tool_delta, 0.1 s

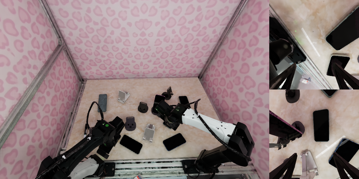R 216 759 367, 10 92 38, 74 19 -64, 89. L -148 791 200, -7 100 -7, 45 9 89, 90. Camera 875, 0 77 64, 100 0 0

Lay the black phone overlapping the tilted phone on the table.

R522452488505527466501 L500500500500500500501
